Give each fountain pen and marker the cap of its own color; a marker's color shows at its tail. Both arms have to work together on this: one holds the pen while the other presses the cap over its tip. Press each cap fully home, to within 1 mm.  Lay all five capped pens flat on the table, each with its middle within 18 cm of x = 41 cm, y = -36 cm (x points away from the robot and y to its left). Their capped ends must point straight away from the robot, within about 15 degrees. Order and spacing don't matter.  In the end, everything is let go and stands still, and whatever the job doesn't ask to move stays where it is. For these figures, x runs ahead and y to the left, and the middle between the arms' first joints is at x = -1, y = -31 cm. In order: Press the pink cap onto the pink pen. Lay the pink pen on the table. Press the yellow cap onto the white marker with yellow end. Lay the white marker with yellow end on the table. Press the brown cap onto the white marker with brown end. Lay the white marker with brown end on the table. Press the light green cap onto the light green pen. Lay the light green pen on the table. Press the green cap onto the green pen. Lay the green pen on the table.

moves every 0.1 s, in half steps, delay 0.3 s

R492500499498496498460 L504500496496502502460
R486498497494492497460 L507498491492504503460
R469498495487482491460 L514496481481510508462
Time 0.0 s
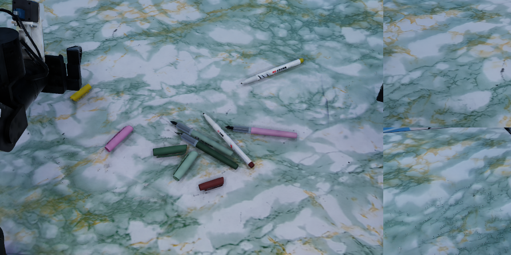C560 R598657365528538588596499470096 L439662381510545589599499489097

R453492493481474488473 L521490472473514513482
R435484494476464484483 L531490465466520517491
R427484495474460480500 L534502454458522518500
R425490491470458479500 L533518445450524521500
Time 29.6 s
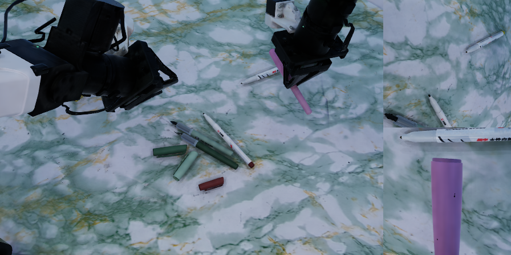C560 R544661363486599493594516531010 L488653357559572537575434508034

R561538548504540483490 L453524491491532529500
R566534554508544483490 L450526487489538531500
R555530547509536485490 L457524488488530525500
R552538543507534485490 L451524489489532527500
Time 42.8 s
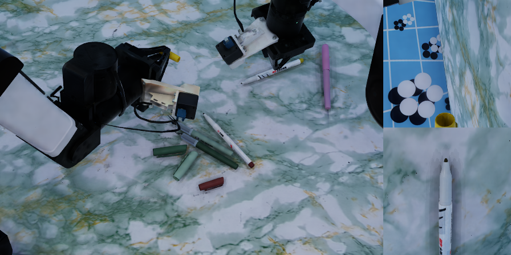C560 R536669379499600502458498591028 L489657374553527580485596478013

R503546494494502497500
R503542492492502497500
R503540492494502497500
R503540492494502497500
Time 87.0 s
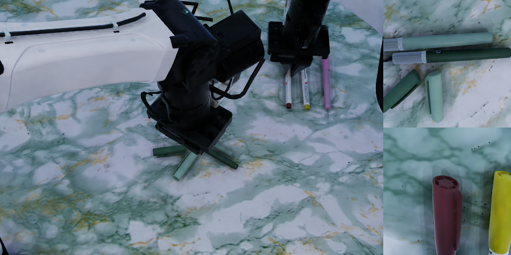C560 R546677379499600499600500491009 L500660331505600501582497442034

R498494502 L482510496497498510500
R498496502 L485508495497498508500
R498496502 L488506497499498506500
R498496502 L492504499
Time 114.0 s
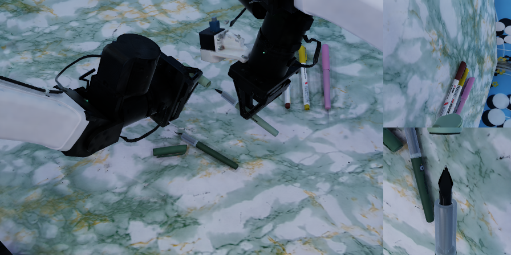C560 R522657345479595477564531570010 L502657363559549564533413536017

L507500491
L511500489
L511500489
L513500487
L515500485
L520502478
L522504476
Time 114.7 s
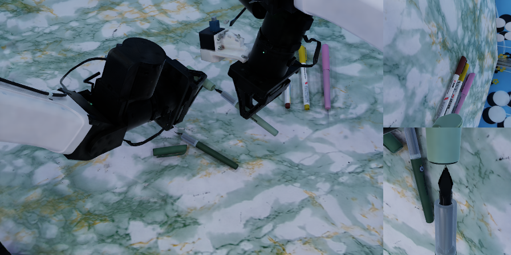C560 R522657345479595477564531570010 L504657362559548564533413536017

L520504478
L518504478
L520504478
L520504478
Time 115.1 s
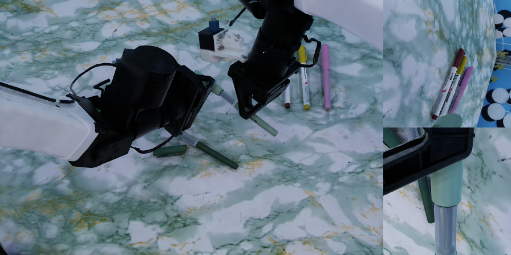C560 R521657345478595477563532570010 L507657359560548564533412535017

L520504480
L520504478
R482496524513500509490 L531502467494510497490
R462492546522500518490 L542498456491522493490
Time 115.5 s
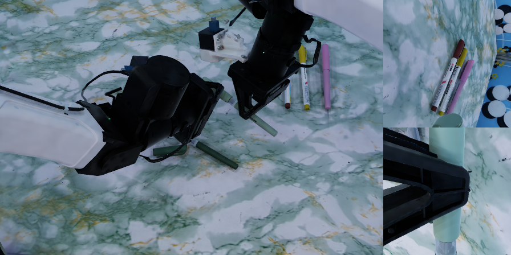C560 R521657344478595477564532570010 L511657355560548565533412535017

R442484568533500527490 L554494440489534489490
R424476590544500536490 L569490423489544487490
R415470599548500539490 L576488412486548485490
R410466609552500543490 L581486406486554483490
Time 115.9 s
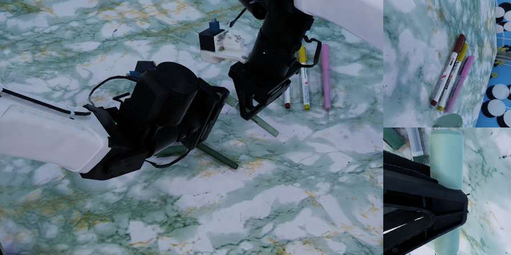C560 R522657344479595476563532571010 L513657354559548565532412535017

R412466609552500543490 L579486406486552483490
R412466609552500543490 L579486406486552483490
R432474587542500534490 L563490427489542487490
R447482572533502527490 L551494443491532489490
R454486563528502523490 L545494449491528491490
R463490550524502518490 L536496458491524493490
R470492539519502514490 L529498467493518495490
R477494532515502511490 L524500474494514497490
R482496526513502509490 L518500478496512496490
R486498521511502507490 L514502483496510498490
R488498517509502505490 L513502485496508498490
R491500513506502503490 L509502487496506498490
R497500506504502502490 L505502491498504500490
R500500502502502500490 L502504496498502500490
R502502500500502498490 L500504498498500502490
L500504496
L502504496
L500504496
L500504496
L502504496
L502504496
L500504496
L500504496
L500504496
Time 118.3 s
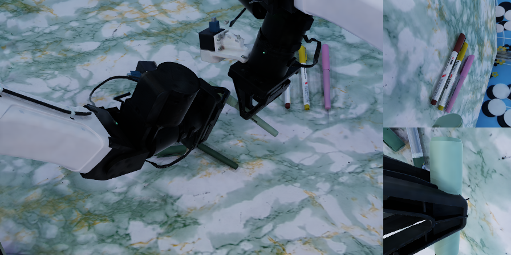C560 R521657344479595476564532570010 L513657353559548565533412535017

L500504496
L500504496
L500504496
L500504496
L500504496
L500504496
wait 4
L498502498500500500523
L498502500500500500523
L498502500500500500520
R503498488496494500490 L495498507
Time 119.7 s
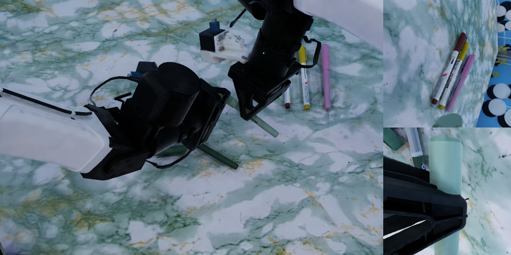C560 R522657344479595476565531569010 L513657353559548564533413536020

R505498485494494501490 L493498509
R505498485494494501490 L495498509
R503498486494494501490 L490494499
R503498488496496500490 L487488491
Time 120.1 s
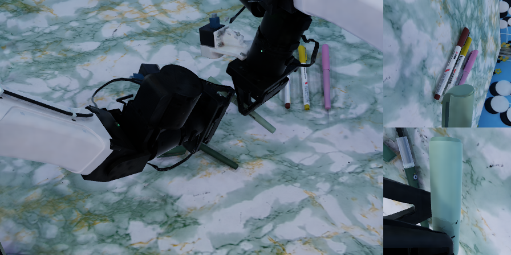C560 R521657347479596480566529569010 L514657352560549563534413536039

R501498490 L476478478502500500500
R499498494 L469462469504502500500
R500498504500504500490 L465464471505510506500
R501500512502510500490 L469476473505520512500
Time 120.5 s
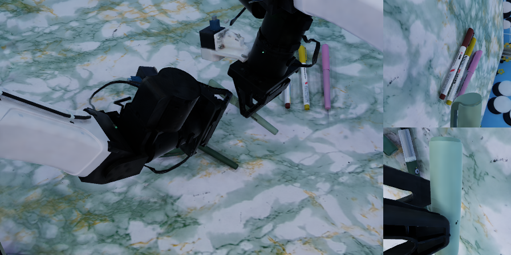C560 R522657345480596478565530570010 L512658351560550563534414536039

R509506529504524496490 L478496480506532522500
R514514545505536489490 L482512482507540529500
R520520560509546485490 L483516486509544533500
R521528572510552483490 L488510485509548533500
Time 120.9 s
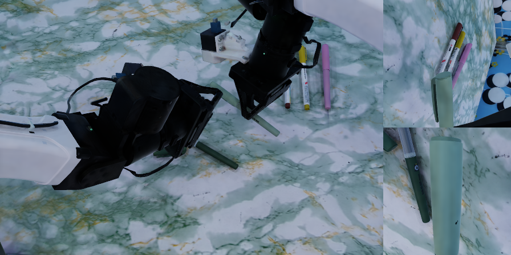C560 R523658345480595478566530569010 L508652346563549560538413531039

R522532580512556481490 L492500485511552531500
R524534584512558479490 L499492488513552527500
R524534584512558479490 L499490488515554527500
R526532584514558479490 L497492486513554527500
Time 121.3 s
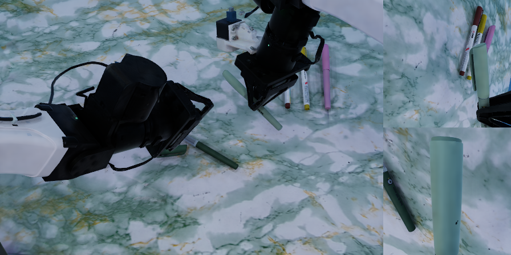C560 R527660352482597483581525553010 L504656345565559548557421521039

R528532584514560479490 L495492486513554529500
R528532584514560477490 L493496487513554529500
R528534584514560477490 L490502485511554529500
R528534582514558477490 L488508485509552531500
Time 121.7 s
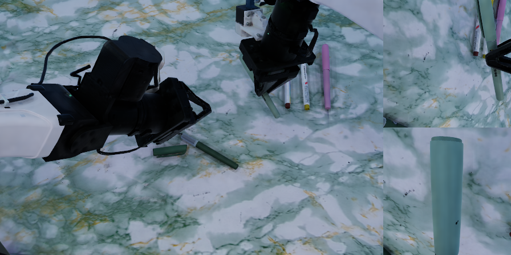C560 R530663360486598489593517533010 L503656344566565537569428504039

R527538570512552479490 L486512485509552531500
R526540560510544481490 L485510485509552531500
R520546542509532485490 L483510486509552531500
R513548535509522489490 L483510486507552531500
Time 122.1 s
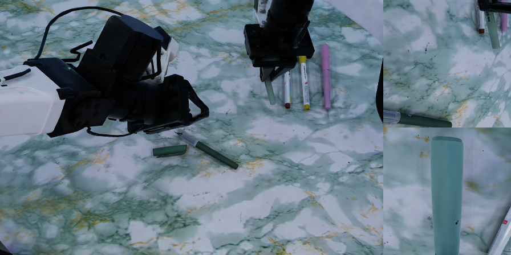C560 R534668371494600496600507505010 L502656343564573524577440480039

R509542527507514493490 L483510486507552531500
R508540521507510493490 L481510486507552531500
R508536517505508493490 L479510486507550531500
R510530515503506494490 L477510486507550531500
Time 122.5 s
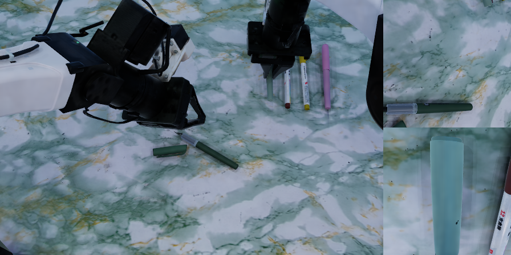C560 R535672374497600497600503495010 L501657342558581514578451461039

R508524517505506493490 L477510488507550531500
R508524515503506494490 L475510488509550533500
R508524515503506494490 L475510488509550533500
R507524513503506492490 L475508488509550533500
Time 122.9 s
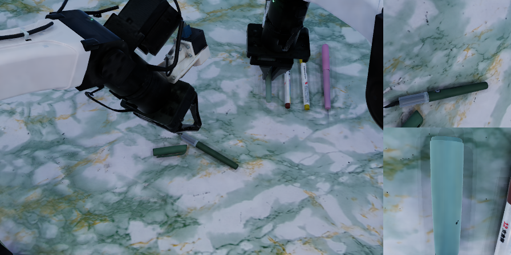C560 R535673375496600498600503493010 L498658340547588504571465439039

R507518513503504494490 L477508486507550533500
R505506512504502496490 L477508486507550533500
R501500508 L475510486507550535500
R501500506 L473508489507550535500
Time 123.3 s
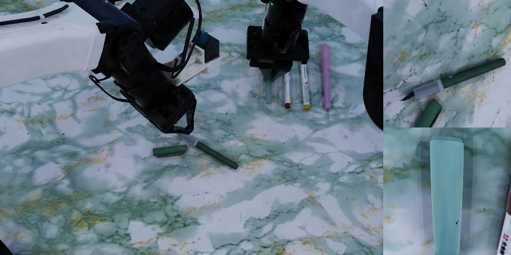C560 R536676375499600498600501491010 L496659340534594500560478423039

R498500504 L473508489507550535500
L473506489507550535500
L473506491507548533500
L473506491507546533500
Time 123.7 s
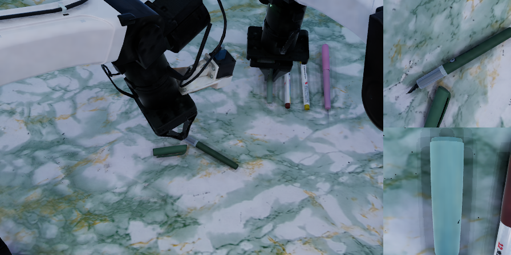C560 R537676376500600499600500491010 L494660339522598498544488411039

L475504492505536528500
L479502494502528524500
L483500496502518518500
L488498497499510512500
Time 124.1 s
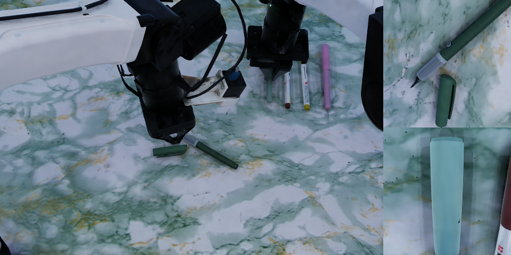C560 R537676376500600500600500491010 L492661338507600500522499403039

L492498497499506508500
L494498497497504506500
L496498496497504506500
L496500496499502506500
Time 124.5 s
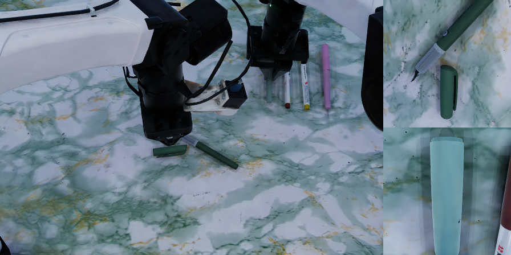C560 R537676376500600500600500491010 L491662338502600501516501401039

L496500496
L496500496
hold
hold
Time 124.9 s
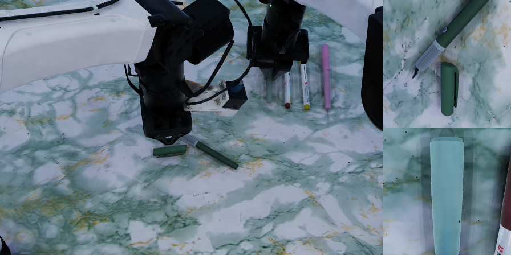C560 R537676376500600500600500491010 L490661337500600501515501401039

hold
hold
L506512501
L510524501
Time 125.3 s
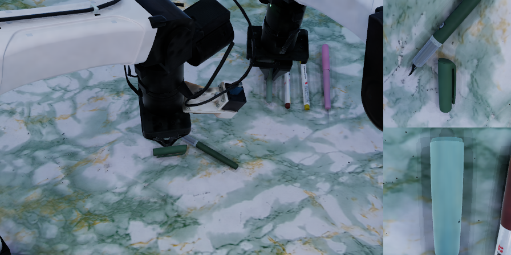C560 R537676376500600500600500491010 L490661337499600500514501401039

L512544501
L512556501
L508560501
L506544501
L506536503
L506532503
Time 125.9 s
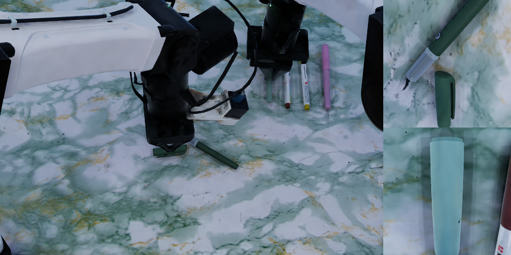C560 R537676376500600500600500491010 L491667337498600500513500401039

L502534502
L502534500
L500530500
L500524500
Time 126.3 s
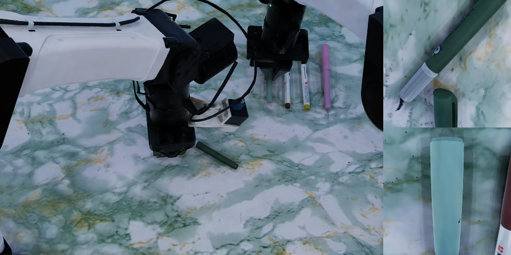C560 R537676376500600500600500491010 L491672337499600500513500401039

L500524500
L500526498
L498524498
L498520498
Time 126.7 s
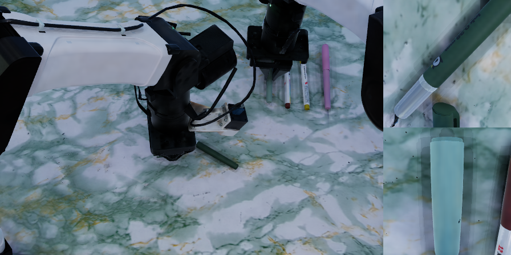C560 R537676376500600500600500491010 L492675337499600501513501401039

L498514498
L498510498
L496510496
L496510496
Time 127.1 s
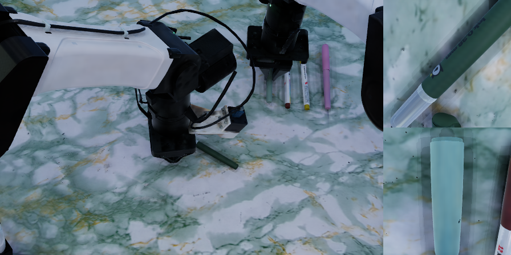C560 R537676376500600500600500491010 L492677338499600501513501401039

L498508496
L500504500
hold
hold
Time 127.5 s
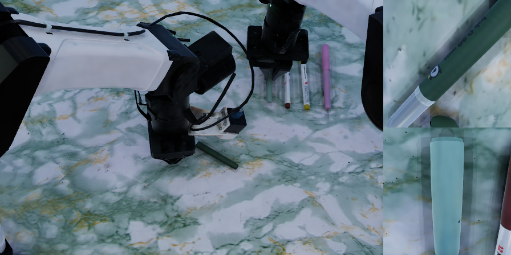C560 R537676376500600500600500491010 L491678337499600501514501401039

hold
hold
R500500500500500500521 L498500498498502500461
R500500500500500500521 L498502498498502500461
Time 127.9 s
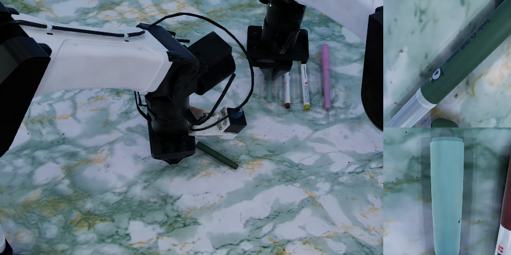C560 R537676376500600500600500491010 L492678337499600501515501401039

R500498500500500500516 L498500498498502500484
L498500498498502500485
L498500498498502500485
L500500498498502500485
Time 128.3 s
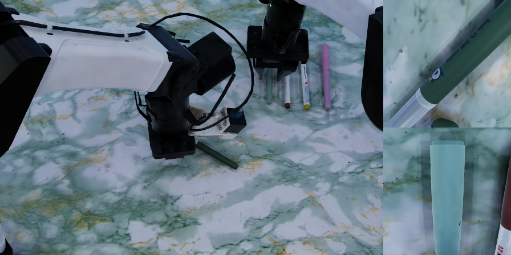C560 R537676376500600500600500491029 L492678337499600501515501401016

hold
hold
L500492498
L500484498
L500464498
